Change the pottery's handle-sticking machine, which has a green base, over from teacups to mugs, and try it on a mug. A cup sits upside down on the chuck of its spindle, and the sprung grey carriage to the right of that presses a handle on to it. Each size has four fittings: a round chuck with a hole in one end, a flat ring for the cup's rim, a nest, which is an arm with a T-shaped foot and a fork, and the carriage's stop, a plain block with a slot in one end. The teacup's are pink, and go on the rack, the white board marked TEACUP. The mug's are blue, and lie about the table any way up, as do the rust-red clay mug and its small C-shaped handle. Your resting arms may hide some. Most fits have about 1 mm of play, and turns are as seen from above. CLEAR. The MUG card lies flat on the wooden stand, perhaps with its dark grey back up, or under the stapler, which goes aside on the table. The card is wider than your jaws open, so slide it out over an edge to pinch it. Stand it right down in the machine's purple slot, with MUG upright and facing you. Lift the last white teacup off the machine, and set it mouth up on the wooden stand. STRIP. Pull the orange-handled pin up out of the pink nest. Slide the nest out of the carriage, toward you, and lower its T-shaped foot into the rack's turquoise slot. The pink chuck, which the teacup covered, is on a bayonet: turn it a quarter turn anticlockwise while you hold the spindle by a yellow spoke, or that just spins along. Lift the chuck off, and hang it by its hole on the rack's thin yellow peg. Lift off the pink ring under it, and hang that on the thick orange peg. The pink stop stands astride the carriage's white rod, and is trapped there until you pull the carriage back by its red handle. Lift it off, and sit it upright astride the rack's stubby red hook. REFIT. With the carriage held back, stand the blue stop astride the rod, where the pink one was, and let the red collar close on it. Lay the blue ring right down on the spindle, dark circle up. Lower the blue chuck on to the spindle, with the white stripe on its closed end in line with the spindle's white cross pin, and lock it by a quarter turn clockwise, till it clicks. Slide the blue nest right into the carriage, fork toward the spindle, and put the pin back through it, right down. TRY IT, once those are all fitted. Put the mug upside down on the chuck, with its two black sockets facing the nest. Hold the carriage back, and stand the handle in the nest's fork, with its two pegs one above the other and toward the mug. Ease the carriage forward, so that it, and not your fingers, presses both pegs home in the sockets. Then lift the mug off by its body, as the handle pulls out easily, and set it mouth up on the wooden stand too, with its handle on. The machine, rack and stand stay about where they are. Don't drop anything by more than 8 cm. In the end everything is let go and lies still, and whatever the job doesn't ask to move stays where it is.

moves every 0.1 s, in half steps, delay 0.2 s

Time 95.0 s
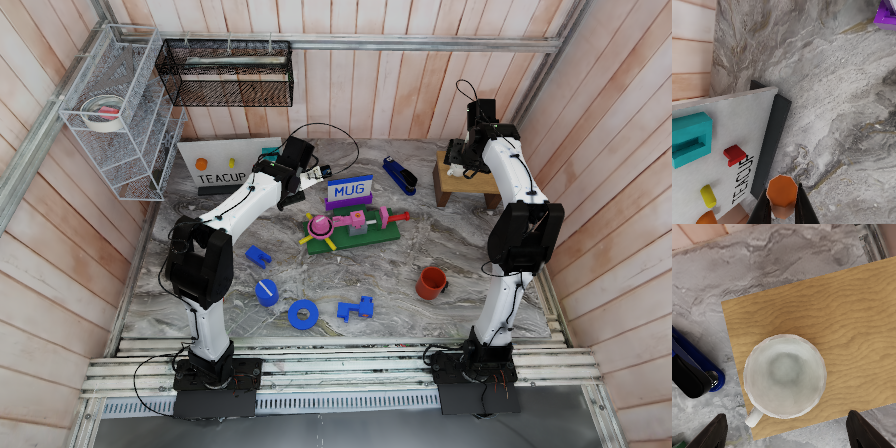C557 R598693425514587547596500472076 L475702409487580558528559424015

L376604428417560541490
L384598426420554528490
L393594424425550521490
L417586435438538512490
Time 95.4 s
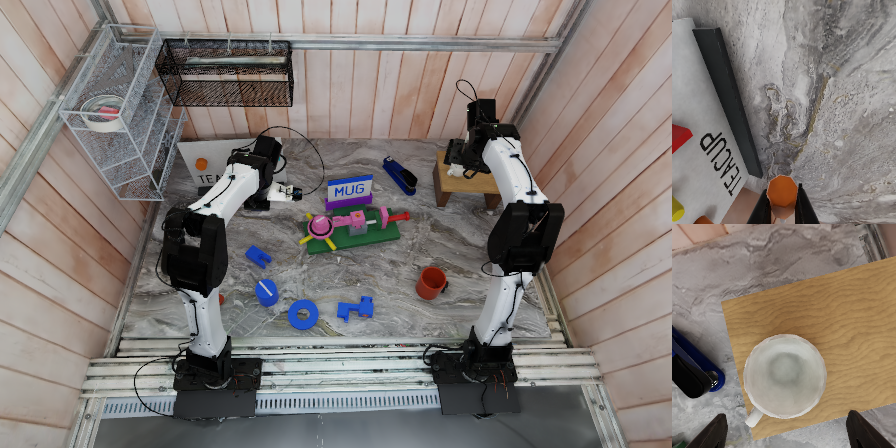C557 R598693425514587547596500472076 L450714401476592530494530405015

L438584445448528505490
L467582450460520500490
L488584448464514500490
L500572452470510498490
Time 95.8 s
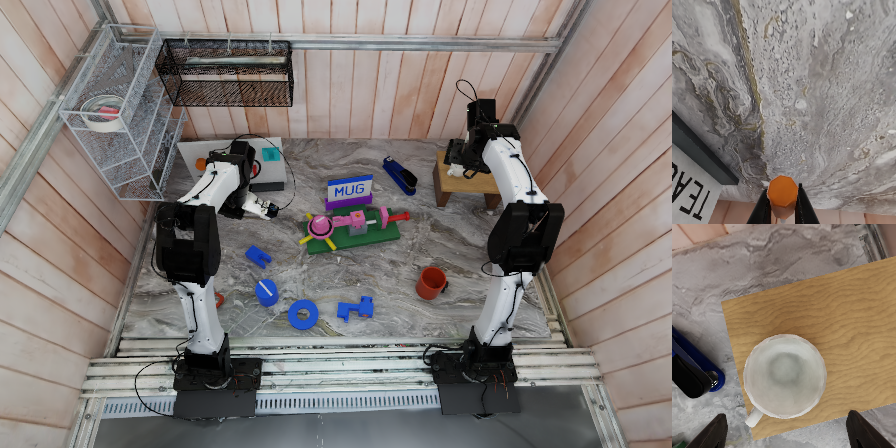C557 R598693425514587547596500472076 L437721397474595517481512403015

L502558460476506499490
L501546466480504499490
L502542467480502499490
L501542466480502499490
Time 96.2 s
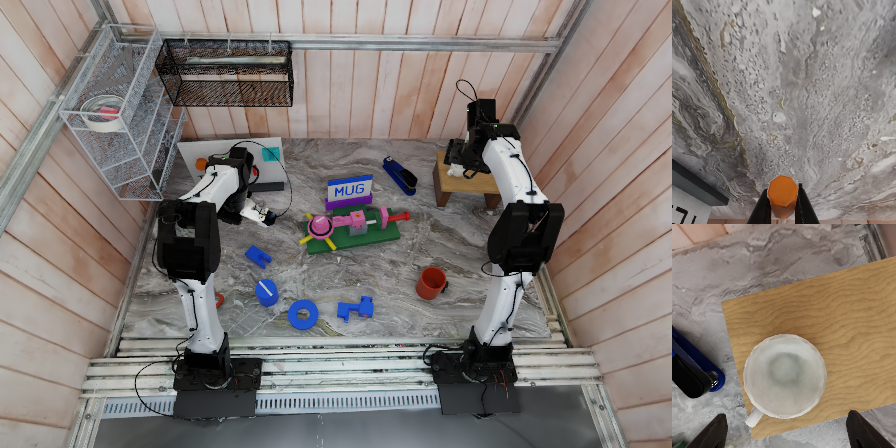C557 R598693425514587547596500472076 L436725395475596513477507403015

L501542466480502499490
L500536467480500499490
L501524476486500500490
L500508486493500500490
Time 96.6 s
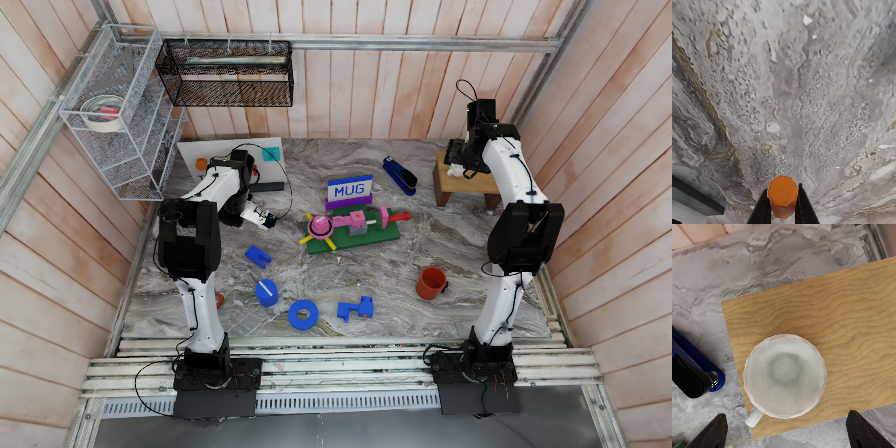C557 R598693425514587547596500472076 L436728393475596509476503403015

L500500493
L499498496
L499496498
L500496500
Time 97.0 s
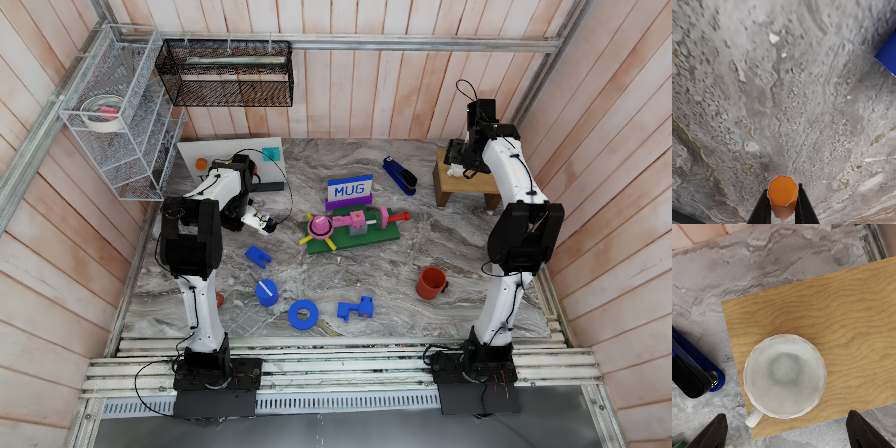C557 R598693425514587547596500472076 L436730390475597504476498403015

L500496500
L500496500
L498496501
L499494503
L501494504
